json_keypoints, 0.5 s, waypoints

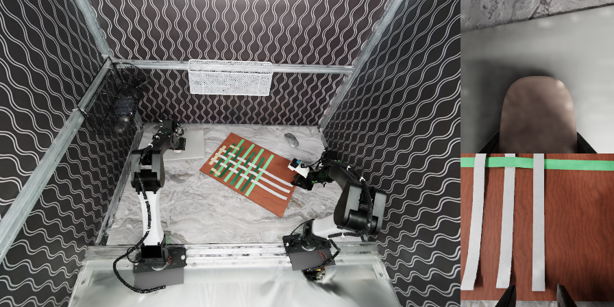R 266 -320 72, 35 45 -82, 78 -63 -1, 34. L 571 254 32, 55 -10 -83, -18 -98 0, 55. Camera -142 83 885, 59 -11 -80, -12 -99 4
{"right": {"points": [224.0, -373.4, 171.1, 245.0, -303.0, 72.5, 287.0, -336.8, 72.0]}, "left": {"points": [505.4, 266.1, 132.2, 564.2, 217.2, 32.3, 577.9, 291.3, 32.6]}}

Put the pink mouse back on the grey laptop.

{"right": {"points": [224.2, -373.5, 171.2, 245.2, -303.0, 72.6, 287.3, -336.9, 72.1]}, "left": {"points": [505.8, 265.9, 131.7, 562.2, 204.1, 32.1, 581.1, 302.6, 32.2]}}
